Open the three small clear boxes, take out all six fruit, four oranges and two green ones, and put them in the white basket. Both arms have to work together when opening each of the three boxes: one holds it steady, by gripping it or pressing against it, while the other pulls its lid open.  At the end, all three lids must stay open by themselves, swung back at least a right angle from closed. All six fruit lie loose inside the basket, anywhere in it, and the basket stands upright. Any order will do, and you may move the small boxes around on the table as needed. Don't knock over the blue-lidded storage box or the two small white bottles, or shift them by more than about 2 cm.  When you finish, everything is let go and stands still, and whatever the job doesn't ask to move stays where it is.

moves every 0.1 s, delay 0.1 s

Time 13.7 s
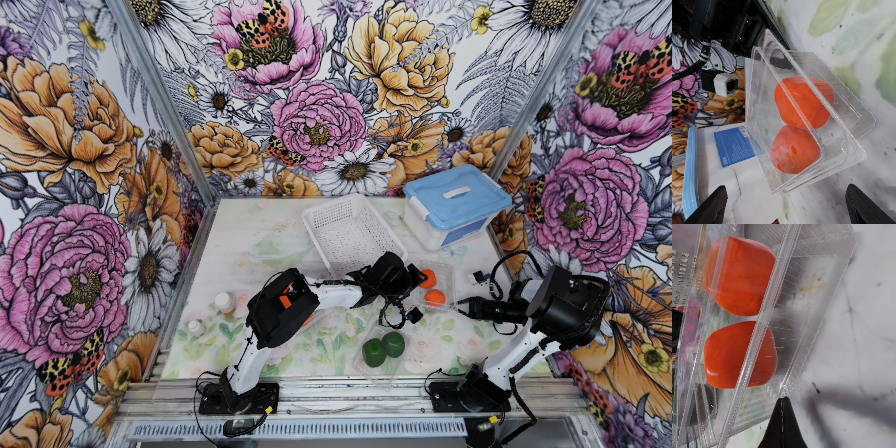C550 R594715349423554535563575521000 L565696357582552526451586484083

R502493505503501499500 L506495499
R502494505 L505495499
R501495504 L502497500
R501497503
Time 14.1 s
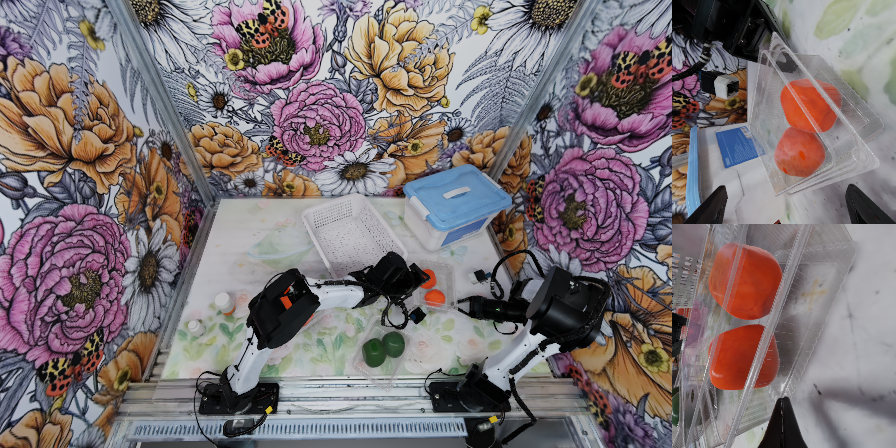C550 R594713350424554537563574522000 L567695357581551527452586483083

R500499502
hold
hold
hold
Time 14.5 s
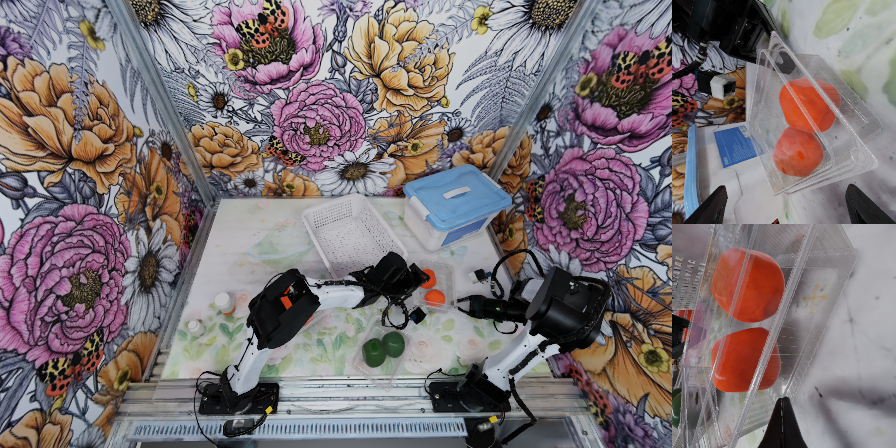C550 R594713350424553537563574522000 L567696357581552527451586482083

hold
L500498500
L500498500
L500498500
L500498500
L500498500
L500498500
L500498500
L500498500
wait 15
L500498500
L500497500
L501497500
L501498500
L500498500
hold
